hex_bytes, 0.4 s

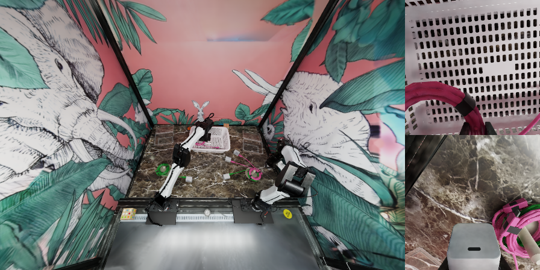R 501 791 363, 1 100 1, -74 1 -67, 34. L 28 794 590, 4 96 26, 99 0 -13, 15. Camera 900, 1 77 63, 100 -2 0

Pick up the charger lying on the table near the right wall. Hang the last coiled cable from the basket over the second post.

79C8577E185882B647CEE7F176C5C8801858790FFF
